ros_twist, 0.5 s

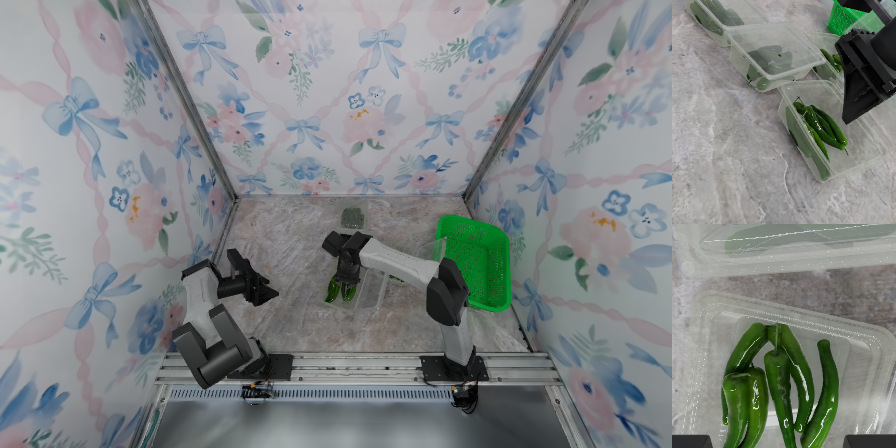R 236 37 79, 20 6 -98, -13 -99 -9, 21. L 204 281 128, 45 -79 -41, -70 -60 39, 74. Camera -126 59 886, 62 1 -78, 1 -100 -1

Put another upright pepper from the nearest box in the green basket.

right_twist: {linear: {x: 0.004, y: 0.002, z: -0.016}, angular: {x: 0.00, y: 0.00, z: 0.00}}
right_gripper: {position: 0.021}
left_twist: {linear: {x: 0.000, y: 0.000, z: 0.000}, angular: {x: 0.00, y: 0.00, z: 0.00}}
left_gripper: {position: 0.074}
